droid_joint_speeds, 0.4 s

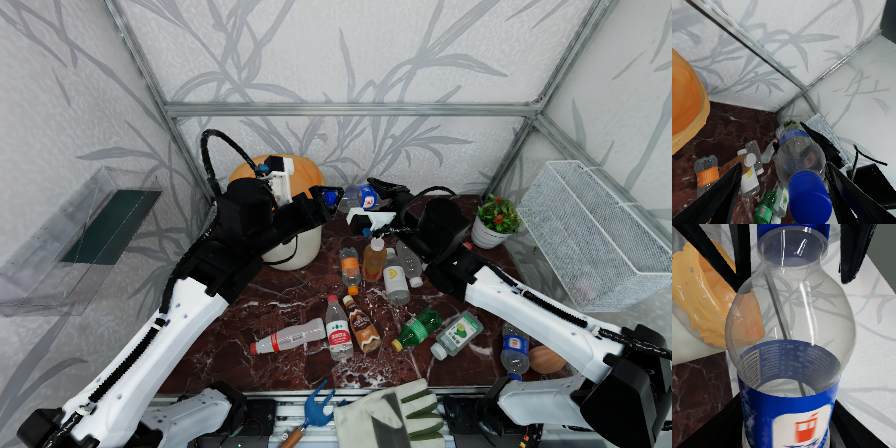R joints 37 83 65 20 -1 -69, 380 -14 383, 79 62 5, 19 -31 93, 60. L joints -27 70 75 -15 15 -45, 336 76 412, 72 -67 -17, -36 -58 73, 80. Camera -49 59 795, 64 0 -77, -1 -100 0

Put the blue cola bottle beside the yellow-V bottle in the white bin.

[-0.01, 0.01, 0.00, 0.02, -0.01, 0.00, 0.79, 0.00, 0.00, 0.01, -0.01, 0.00, -0.01, 0.11]
